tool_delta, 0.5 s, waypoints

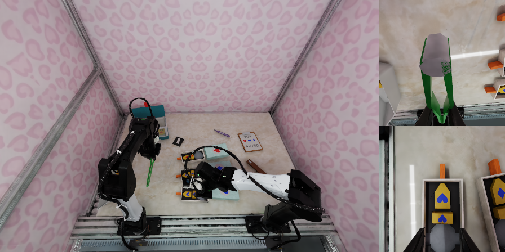R 31 816 252, -49 87 2, 4 0 100, 41. L -198 749 398, -1 99 -12, 99 -1 -12, 19. Camera 893, 0 77 64, 100 0 0

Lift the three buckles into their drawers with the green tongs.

R500500500500500500499 L504497371501552498489
